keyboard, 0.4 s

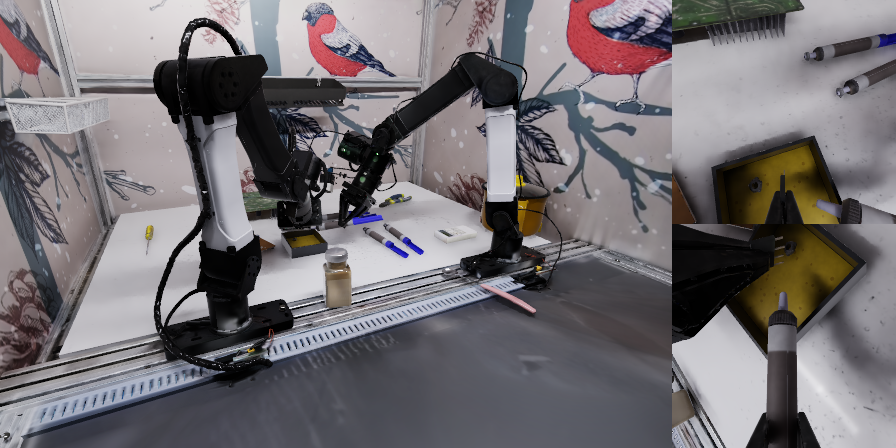R 20 316 820, -49 83 -28, 35 48 81, 18. L -86 328 829, -3 63 77, 100 -5 7, 3. Camera 390, 0 37 93, 100 0 0

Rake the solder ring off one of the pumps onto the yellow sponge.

R> x18 L> a3 w1 q1 x3
